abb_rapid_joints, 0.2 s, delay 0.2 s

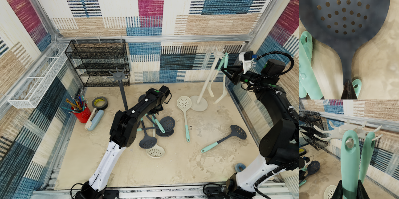R joints -21 103 90 -1 -62 -12, 505 -341 340, 74 66 -13, 66 -75 -1, 18. L joints -36 147 135 -68 -18 -54, 464 36 35, 30 16 -94, 35 -94 -4, 0. Camera -47 57 795, 63 -1 -78, -3 -100 -1
T_ROB_R: MoveAbsJ [-20.5,102.8,90.2,-0.8,-61.8,-12.3], vmax, fine, tool0;
T_ROB_R: g_MoveTo 18.1;
T_ROB_L: MoveAbsJ [-35.8,147.1,134.9,-67.7,-18.1,-54.4], vmax, fine, tool0;
T_ROB_L: g_MoveTo 0.0;

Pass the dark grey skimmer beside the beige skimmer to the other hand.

T_ROB_R: MoveAbsJ [-20.5,103.2,91.2,-2.3,-62.5,-13.2], vmax, fine, tool0;
T_ROB_R: g_MoveTo 0.0;
T_ROB_L: MoveAbsJ [-35.2,147.7,133.9,-67.0,-17.3,-54.0], vmax, fine, tool0;
